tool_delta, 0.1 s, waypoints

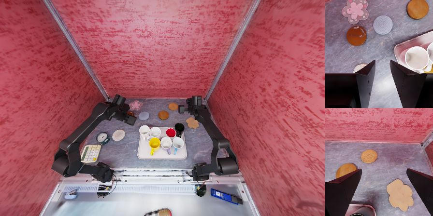R 214 587 491, -4 65 76, 100 0 5, 86. L -253 586 377, 10 92 37, 93 5 -37, 27. Camera 795, 1 77 64, 100 -1 0

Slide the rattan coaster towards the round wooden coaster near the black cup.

R511471610504501496500 L496578543488466528501
